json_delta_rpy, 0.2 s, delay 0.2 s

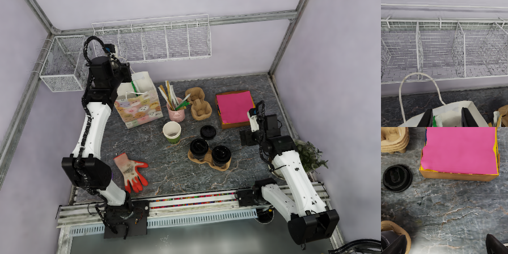R 246 -277 185, 62 8 -78, 13 -99 0, 82. L 517 240 383, 94 -15 -32, -14 -99 6, 30. Camera -145 6 979, 49 -2 -87, -9 -100 -2

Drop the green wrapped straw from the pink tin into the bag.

{"left": {"position": {"x": -28.1, "y": 2.9, "z": 10.1}, "rotation": {"roll": 0.0, "pitch": 1.6, "yaw": 0.0}, "grip": 0.33}}
